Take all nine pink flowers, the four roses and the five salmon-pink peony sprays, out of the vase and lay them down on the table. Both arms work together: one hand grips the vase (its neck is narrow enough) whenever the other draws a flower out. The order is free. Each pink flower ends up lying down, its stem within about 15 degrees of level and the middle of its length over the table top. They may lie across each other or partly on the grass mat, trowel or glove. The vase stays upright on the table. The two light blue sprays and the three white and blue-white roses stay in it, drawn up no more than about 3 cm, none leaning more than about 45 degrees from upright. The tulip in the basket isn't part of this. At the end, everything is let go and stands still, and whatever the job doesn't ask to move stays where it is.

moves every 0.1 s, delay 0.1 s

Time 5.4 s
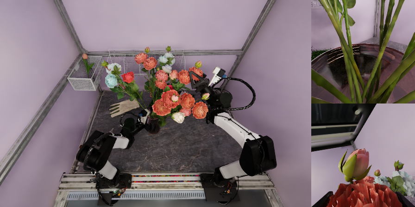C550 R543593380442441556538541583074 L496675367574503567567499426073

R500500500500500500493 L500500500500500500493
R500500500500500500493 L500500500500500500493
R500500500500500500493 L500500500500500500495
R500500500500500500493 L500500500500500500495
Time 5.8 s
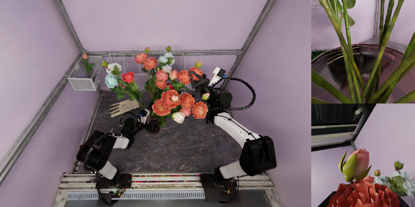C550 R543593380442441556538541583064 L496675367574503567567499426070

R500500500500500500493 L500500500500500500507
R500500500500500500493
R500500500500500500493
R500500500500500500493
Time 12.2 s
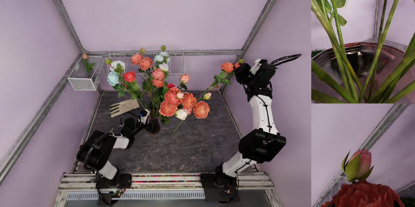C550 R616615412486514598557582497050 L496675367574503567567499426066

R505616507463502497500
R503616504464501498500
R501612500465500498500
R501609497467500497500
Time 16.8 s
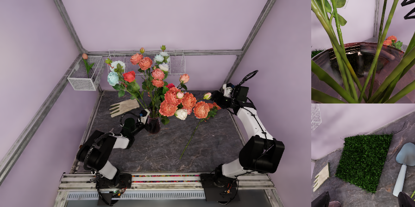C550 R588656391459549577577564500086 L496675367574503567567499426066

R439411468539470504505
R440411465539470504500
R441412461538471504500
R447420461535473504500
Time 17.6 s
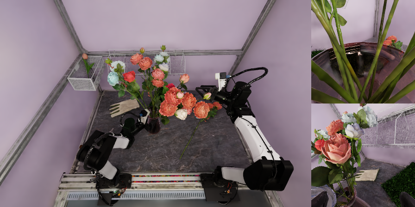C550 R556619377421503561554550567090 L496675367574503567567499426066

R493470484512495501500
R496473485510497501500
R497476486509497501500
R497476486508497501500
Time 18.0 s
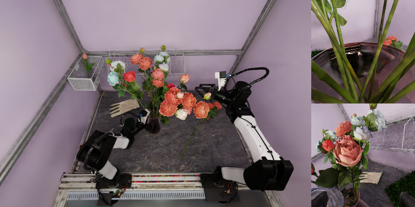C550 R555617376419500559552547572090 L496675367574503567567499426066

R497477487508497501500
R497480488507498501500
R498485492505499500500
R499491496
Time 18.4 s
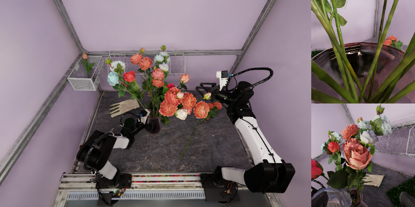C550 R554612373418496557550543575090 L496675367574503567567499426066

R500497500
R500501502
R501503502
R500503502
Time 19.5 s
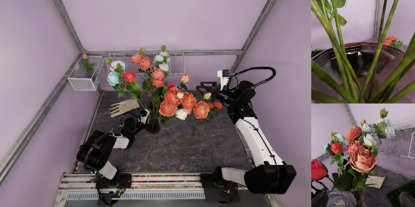C550 R554610372417496556549542576090 L496675367574503567567499426066

hold
hold
R492501507499502500500
R483501512498503499500
R469501522496505498500
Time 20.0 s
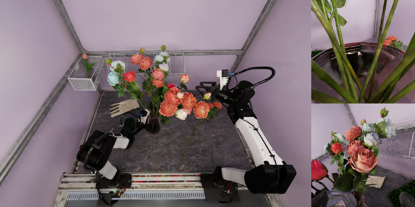C550 R552610372417496556549543576090 L496675367574503567567499426066

R463502530495508498500
R463504535496509498500
R468507538497508499500
R478506534498508499500
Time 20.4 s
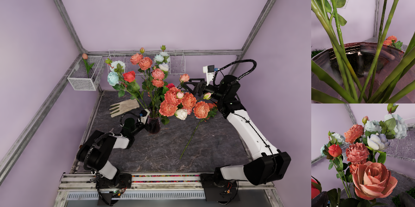C550 R537610379417499556550544574090 L496675367574503567567499426066

R483503529499507500500
R490499519501505500500
R494496512502504500500
R499496508502503500500
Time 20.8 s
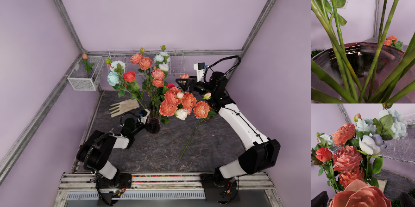C550 R531612387419502559553545571090 L496675367574503567567499426066

R501497505
R501498504501502500495
R501499503501502500495
R501499503501501500489
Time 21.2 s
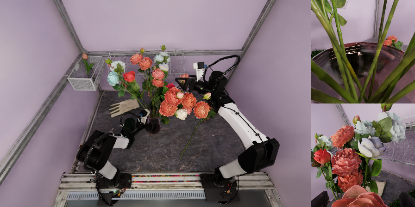C550 R530612387420501560555545571088 L496675367574503567567499426066

R501499503501501500489
R501499503500501501489
R501499502500501501489
R501499501501501501489
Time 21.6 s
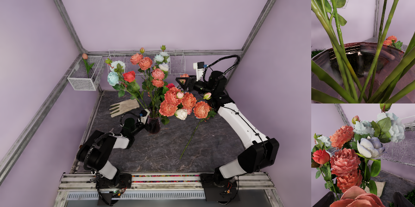C550 R530612388421502561555545571072 L496675367574503567567499426066

R501498501501500501489
R500499501500500501489
R500500500500500500489
R500500500500500500489
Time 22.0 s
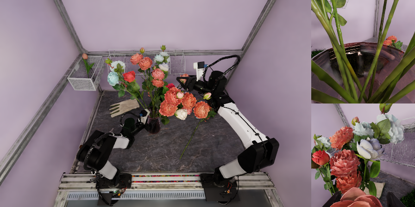C550 R531612388421501561555544571056 L496675367574503567567499426066

R500500500500500500489
R500500500500500500489
R500500500500500500489
R500500500500500500489
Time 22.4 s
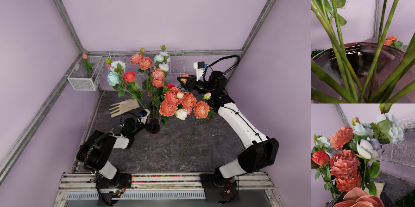C550 R531612388421501561555544571040 L496675367574503567567499426066

R500500500500500500489
R500500500500500500489
R500501500499500500489
R500500500500500500495
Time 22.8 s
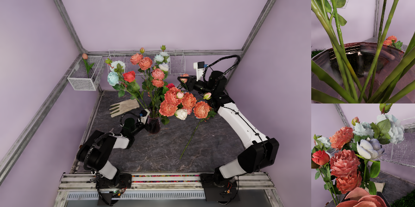C550 R531611388421501561555544571032 L496675367574503567567499426066

R500501500500500500495
R500500500500500500495
R500500500500500500505
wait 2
R504496502499500501500
R508491503498501501500
R515482506496501502500
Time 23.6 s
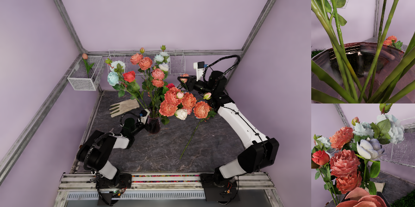C550 R531611388421501561555544571032 L496675367574503567567499426066

R522474508495502503500
R530469510494502504500
R533470510492502505500
R539471511491503506500
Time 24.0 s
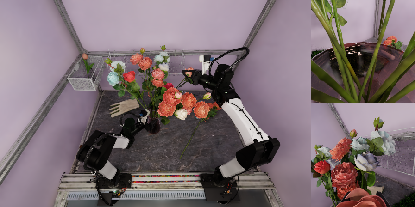C550 R537602392423499564556547568032 L496675367574503567567499426066

R543471511490503506500
R549471509490503507500
R553471508491504508500 L500500500500500500507
R556474507492504509500
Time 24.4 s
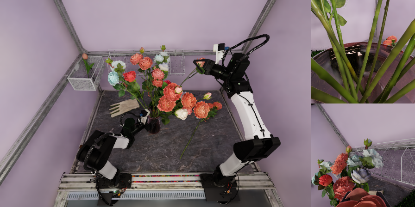C550 R551590396426498567555555563032 L496675367574503567567499426066

R556476507492504509500
R555479509492504510500
R555480510492505511500
R556487509491505513500
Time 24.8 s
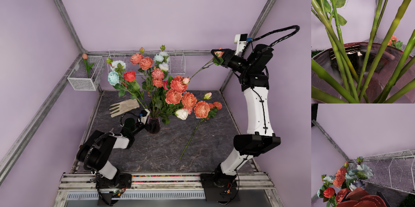C550 R571580400432493573554563556032 L496675367574503567567499426066

R557491509490506514500
R554501507489505512500
R550507505489505510500
R536511503491503507500
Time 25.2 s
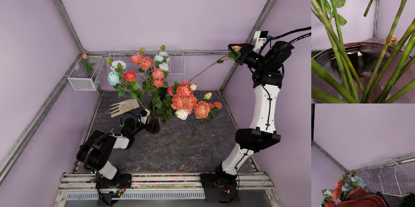C550 R591577403440491580551572547032 L496675367574503567567499426066

R525512501492501505500
R511509500494499503500
R504507500495499502500
R500506499496498501500
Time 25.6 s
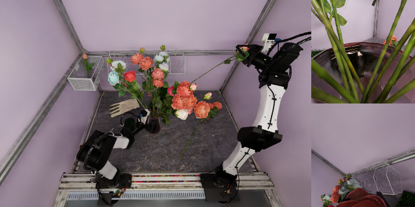C550 R599579404444492582550576541032 L496675367574503567567499426066

R499505499497499501500
R500505499497499501500
R500506500497499501500
R501505500497499501500
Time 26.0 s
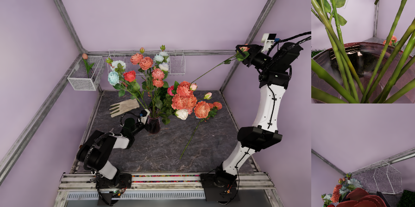C550 R599579404443493582549577541032 L496675367574503567567499426066

R500504500
R501503500
hold
hold
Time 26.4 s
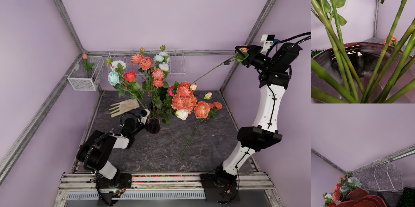C550 R599580403442494581548578540032 L496675367574503567567499426066

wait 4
R506507502499501499500
R511513503498503498500
R519532505492505496500
R523548505488507495500
R519566500481508495500
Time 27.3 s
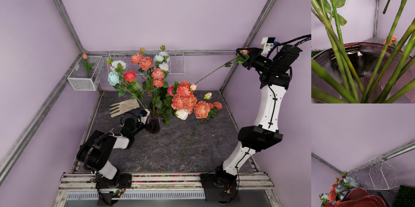C550 R603585405445499583550579535032 L496675367574503567567499426066

R513579495476509496500
R503580487474508497500
R498575481474507496500
R496572480475506496500
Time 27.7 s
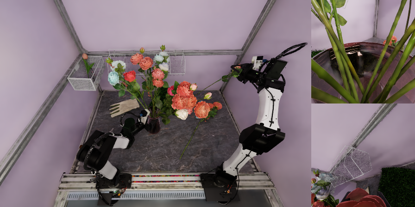C550 R609614406451523584551586506032 L496675367574503567567499426066

R497573481474505496500
R495577482473504497500
R494579482472504497500
R494581482471503497500
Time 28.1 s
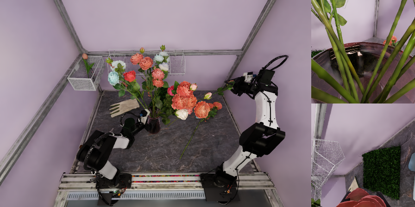C550 R610640401456547577550584477032 L496675367574503567567499426066

R495584483471503498500
R496587485470502498500
R496593484468502499500
R496594483468501498500
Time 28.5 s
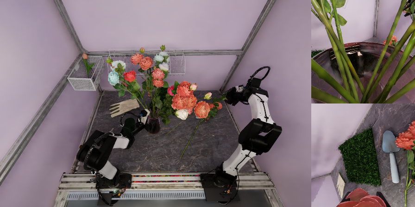C550 R609665396459568561548573451032 L496675367574503567567499426066

R496592481469500497500
R496586481471500495500
R496581481474499494500
R496568483478499493500
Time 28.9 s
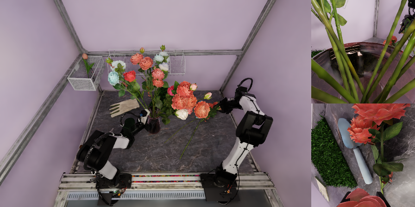C550 R609693392461584538548554431032 L496675367574503567567499426066

R497557485482499493500
R498540489487500494500
R498528491491500495500
R497517493494500497500
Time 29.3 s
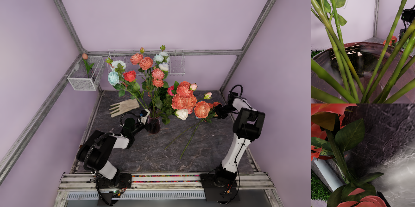C550 R609710388466591523551538423032 L496675367574503567567499426066

R496511494495500498500
R495508494496499499529
R494508494496499500529
R494507494496499500518
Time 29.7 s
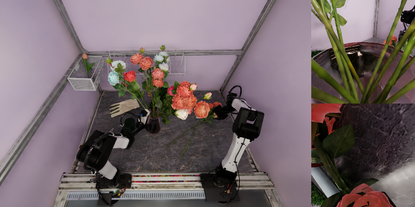C550 R610712388468592522552536422050 L496675367574503567567499426066

R494507494496499500500
R494506494496499500500
R494506494496499501500
R496504495
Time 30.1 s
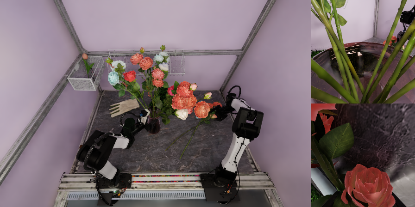C550 R609713388468593521552535422060 L496675367574503567567499426066

R498502496
R499501496
R499500497
hold
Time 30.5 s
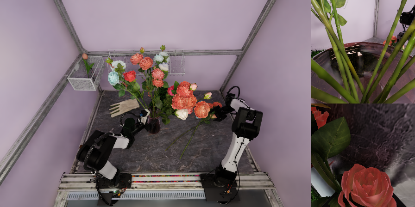C550 R609714387468593519552534422060 L496675367574503567567499426066

hold
hold
hold
hold
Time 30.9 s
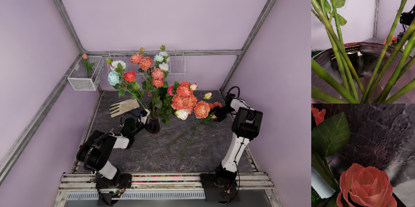C550 R608714387468593518552534422060 L496675367574503567567499426066

R502493500
R504487499
R508474498
R512460499
R514444500504500498500
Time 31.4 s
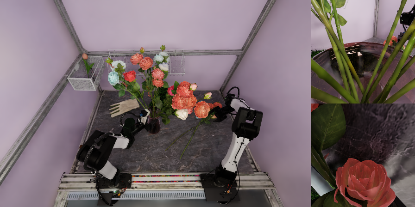C550 R608712385466593515552532420060 L496675367574503567567499426066

R516433497505499498500
R504423487511499495500
R492415478517498491500
R480409469522498488500
